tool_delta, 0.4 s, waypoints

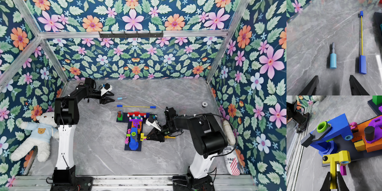R 18 826 346, -87 46 -18, 9 50 86, 10. L -232 849 658, 85 49 16, 19 -1 -98, 52. Camera 883, -1 78 62, 100 1 0

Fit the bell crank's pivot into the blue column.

R500498506503502498490 L499500500500500500500
